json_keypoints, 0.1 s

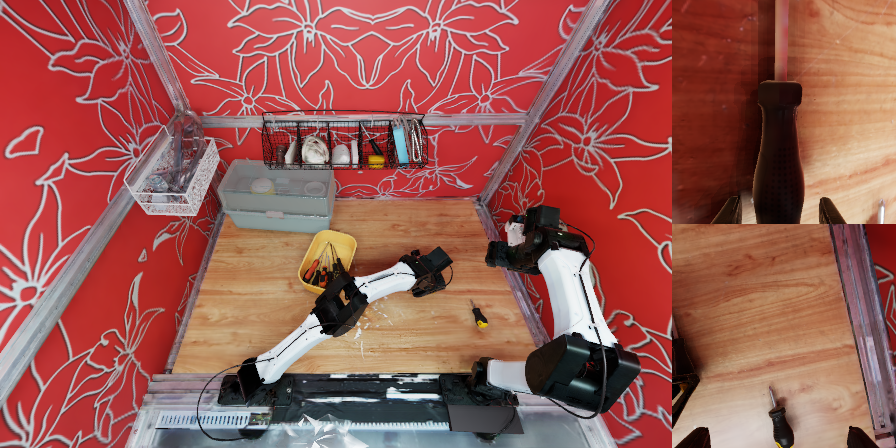R 292 -394 214, 41 -11 -91, -24 -97 1, 70. L 308 -245 24, 21 -48 -85, 10 -86 50, 42. Camera -124 78 890, 64 1 -77, 0 -100 -1
{"right": {"points": [243.7, -380.7, 323.4, 303.4, -350.0, 214.1, 281.3, -437.3, 214.7]}, "left": {"points": [282.9, -187.9, 126.4, 311.1, -271.5, 39.4, 305.2, -218.5, 8.5]}}

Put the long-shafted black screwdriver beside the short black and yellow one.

{"right": {"points": [243.8, -380.7, 323.3, 303.4, -349.8, 214.1, 281.3, -437.4, 214.6]}, "left": {"points": [281.1, -171.9, 162.1, 308.3, -254.6, 73.8, 302.0, -200.5, 43.3]}}
